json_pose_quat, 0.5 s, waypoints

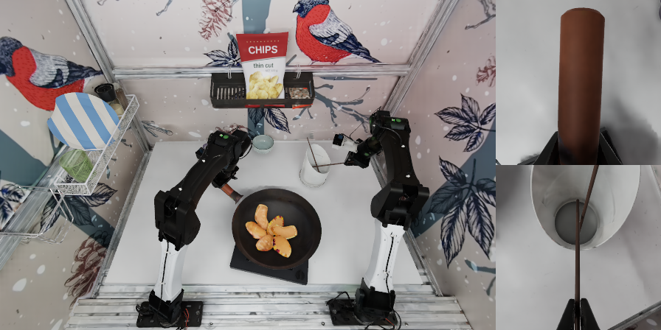R 479 -338 180, 23 29 -93, 90 -43 9, 4. L 392 162 182, 20 29 -94, 80 -60 -2, 31. Camera -119 51 884, 64 0 -77, -1 -100 -1
{"right": {"position": [0.479, -0.338, 0.180], "rotation": [0.060, -0.827, -0.529, -0.180], "gripper": 0.004}, "left": {"position": [0.392, 0.162, 0.182], "rotation": [0.087, -0.882, -0.437, -0.156], "gripper": 0.031}}

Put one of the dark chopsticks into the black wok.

{"right": {"position": [0.452, -0.354, 0.252], "rotation": [0.090, -0.764, -0.559, -0.309], "gripper": 0.000}, "left": {"position": [0.391, 0.162, 0.182], "gripper": 0.025}}
